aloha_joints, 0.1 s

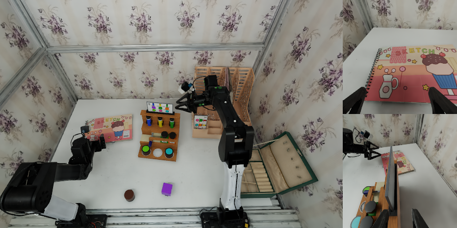R joints 4 122 115 -55 -62 -57, 465 -118 244, 16 90 -40, 98 -18 -2, 30. L joints -1 89 21 46 -11 0, 383 332 94, 92 18 -35, 17 -98 -6, 89. Camera -127 -76 873, 65 -1 -76, -2 -100 0
[-0.012, 1.549, 0.368, 0.812, -0.189, -0.005, 1.00, 0.063, 2.132, 2.015, -0.965, -1.086, -0.995, 0.34]

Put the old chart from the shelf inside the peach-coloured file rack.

[-0.012, 1.549, 0.368, 0.812, -0.189, -0.005, 1.00, 0.068, 2.137, 2.035, -1.004, -1.112, -1.012, 0.34]
